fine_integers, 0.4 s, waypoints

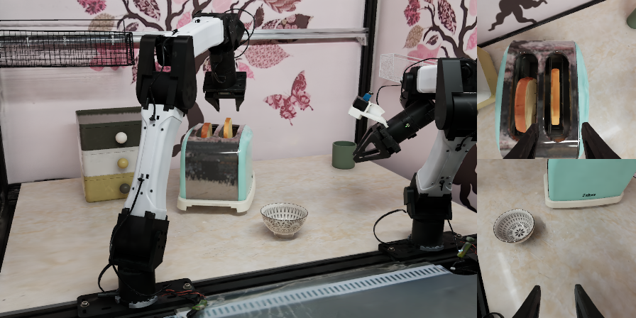R 181 -244 165, 41 66 -63, 85 -53 1, 37. L 401 3 257, 52 -26 -82, -44 -90 1, 44. Camera -784 407 488, 90 -33 -28, -34 -94 0
18111,-24414,16474,-21937,-12288,-10510,3709,40081,258,25706,27950,-6376,8822,4396

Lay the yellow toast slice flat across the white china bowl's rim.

17984,-24184,16682,-21799,-12057,-10414,3764,40497,446,25158,28133,-6467,8510,4346
